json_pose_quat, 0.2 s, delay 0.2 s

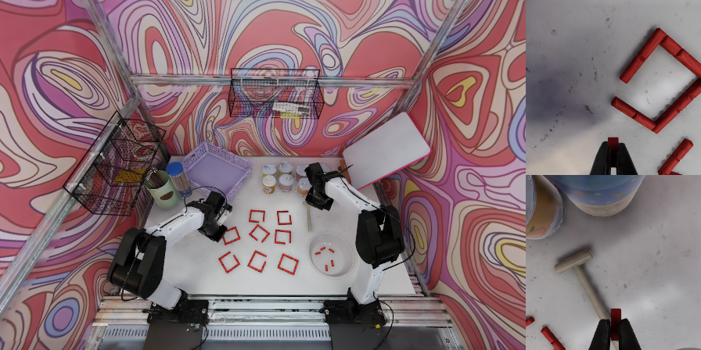R 382 -226 91, 21 -16 -96, -49 -87 3, 6. L 266 204 43, 10 -4 -99, -50 -86 -2, 6. Camera -101 17 896, 63 0 -78, 0 -100 1
{"right": {"position": [0.382, -0.226, 0.091], "rotation": [0.051, 0.959, -0.251, 0.124], "gripper": 0.006}, "left": {"position": [0.266, 0.204, 0.043], "rotation": [0.007, 0.964, -0.261, 0.056], "gripper": 0.006}}

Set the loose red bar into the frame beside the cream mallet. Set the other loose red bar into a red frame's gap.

{"right": {"position": [0.385, -0.167, 0.089], "rotation": [0.026, 0.981, -0.144, 0.125], "gripper": 0.000}, "left": {"position": [0.287, 0.190, 0.049], "rotation": [0.019, 0.925, -0.377, 0.052], "gripper": 0.000}}
